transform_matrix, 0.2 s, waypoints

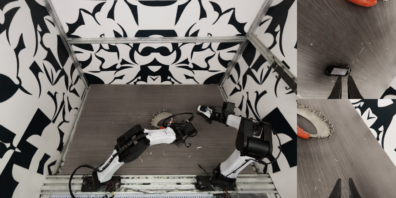R 400 -285 97, 58 65 -50, 81 -41 41, 13. L 253 -155 31, 37 -30 -88, 61 -63 47, 11. Camera -128 61 899, 63 -1 -78, -1 -100 1
right matrix: -0.063 0.813 0.578 0.400 0.644 -0.410 0.646 -0.285 0.763 0.413 -0.498 0.097; gripper: 0.013
left matrix: 0.696 0.614 0.373 0.253 0.716 -0.631 -0.297 -0.155 0.053 0.474 -0.879 0.031; gripper: 0.011

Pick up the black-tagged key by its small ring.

right matrix: -0.063 0.813 0.578 0.400 0.644 -0.409 0.646 -0.285 0.762 0.413 -0.498 0.097
left matrix: 0.695 0.610 0.380 0.260 0.718 -0.619 -0.320 -0.161 0.040 0.495 -0.868 0.028; gripper: 0.012
